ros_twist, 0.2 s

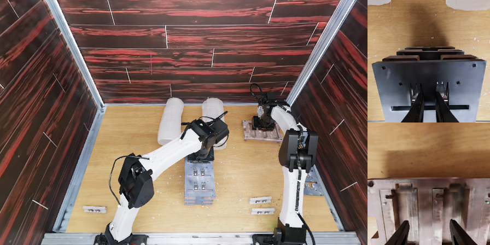R 524 -339 49, 25 -2 -97, -10 -100 0, 51. L 284 -2 156, 18 3 -98, 0 -100 -3, 12. Camera -111 57 890, 63 0 -78, 0 -100 -1

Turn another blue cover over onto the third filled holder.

right_twist: {linear: {x: -0.003, y: -0.001, z: -0.003}, angular: {x: 0.00, y: 0.00, z: 0.00}}
right_gripper: {position: 0.051}
left_twist: {linear: {x: 0.001, y: 0.001, z: 0.003}, angular: {x: 0.00, y: 0.00, z: 0.00}}
left_gripper: {position: 0.000}
